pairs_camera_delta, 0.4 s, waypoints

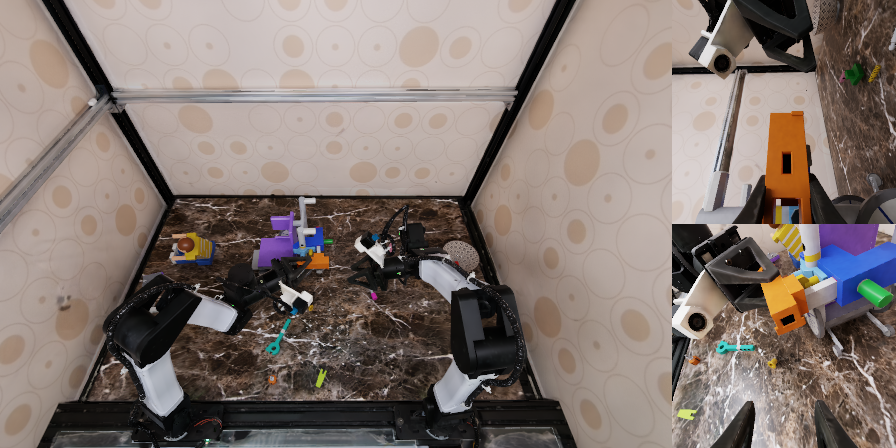R 50 135 854, -90 20 39, 23 -54 81, 44. L -79 108 854, 84 -41 35, -2 63 78, 27. Camera 888, 1 -64 -77

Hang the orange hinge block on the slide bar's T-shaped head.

R: position x=+0 y=+0 z=+0 grip=-1 | L: position x=-1 y=+13 z=+2 rotation rx=-3.4 ry=-2.9 rz=+0.7 grip=-6
